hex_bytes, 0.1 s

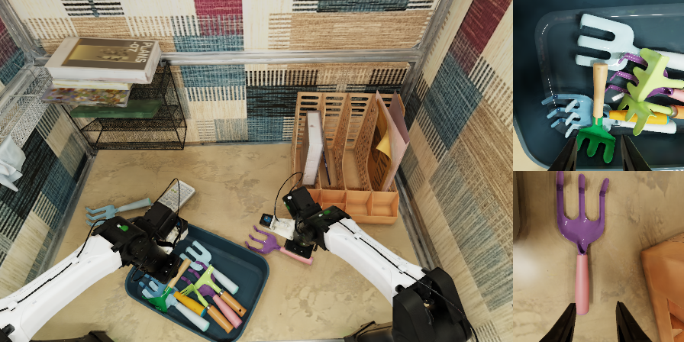R 103 795 401, -13 93 34, 38 -27 89, 39. L -237 776 309, 7 99 13, 88 0 -47, 40. Camera 899, -1 78 63, 100 1 0

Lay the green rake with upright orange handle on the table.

8008008008008008009217F38018A47FE7FC821A3B
